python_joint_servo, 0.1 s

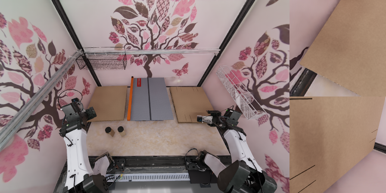R joints -32 59 37 -23 -20 -114, 285 -414 159, 76 -6 -65, 65 4 76, 58. L joints 30 58 57 -40 2 1, 268 455 247, 67 35 -66, 46 -89 0, 75. Camera -58 63 800, 64 0 -77, -2 -100 -1
right.servo_j([-0.551, 1.025, 0.649, -0.396, -0.352, -1.988])
right.gripper.move(0.058)
left.servo_j([0.529, 1.016, 0.993, -0.703, 0.028, 0.026])
left.gripper.move(0.075)

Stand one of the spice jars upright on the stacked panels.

right.servo_j([-0.551, 1.048, 0.642, -0.484, -0.364, -1.974])
